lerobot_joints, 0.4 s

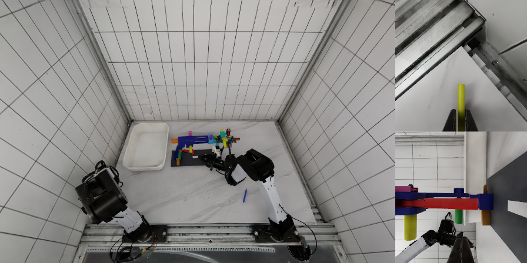R joints 31 138 51 88 -35 93, 376 43 73, 38 92 2, -1 2 -100, 0. L joints 41 92 44 -48 -31 -101, 109 510 30, -39 33 -86, 65 76 -1, 6. Camera -120 61 893, 65 0 -76, 0 -100 0
{"right_j1.pos": 31.0, "right_j2.pos": 137.6, "right_j3.pos": 51.4, "right_j4.pos": 88.5, "right_j5.pos": -35.2, "right_j6.pos": 93.0, "right_grip.pos": 0, "left_j1.pos": 41.3, "left_j2.pos": 92.5, "left_j3.pos": 44.0, "left_j4.pos": -47.5, "left_j5.pos": -31.0, "left_j6.pos": -101.2, "left_grip.pos": 6}

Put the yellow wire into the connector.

{"right_j1.pos": 31.0, "right_j2.pos": 137.6, "right_j3.pos": 51.4, "right_j4.pos": 88.5, "right_j5.pos": -35.2, "right_j6.pos": 93.0, "right_grip.pos": 0, "left_j1.pos": 41.1, "left_j2.pos": 91.0, "left_j3.pos": 45.6, "left_j4.pos": -50.5, "left_j5.pos": -30.8, "left_j6.pos": -101.4, "left_grip.pos": 0}
